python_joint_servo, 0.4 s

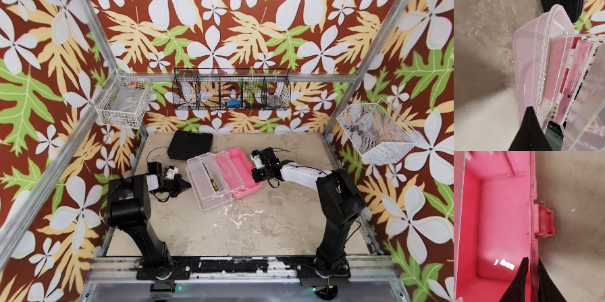R joints 27 109 69 -19 -4 7, 399 -84 58, 41 30 -86, 39 -91 -14, 10. L joints 11 105 49 -17 51 -22, 346 243 49, 32 -74 -60, 25 -54 80, 1. Camera -108 67 878, 63 -1 -78, -1 -100 0
right.servo_j([0.475, 1.906, 1.204, -0.333, -0.077, 0.123])
right.gripper.move(0.010)
left.servo_j([0.198, 1.832, 0.858, -0.289, 0.896, -0.389])
left.gripper.move(0.001)

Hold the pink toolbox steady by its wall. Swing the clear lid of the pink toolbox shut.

right.servo_j([0.482, 1.912, 1.179, -0.289, -0.076, 0.123])
right.gripper.move(0.003)
left.servo_j([0.095, 1.588, 0.958, -0.509, 0.700, -0.528])
left.gripper.move(0.002)
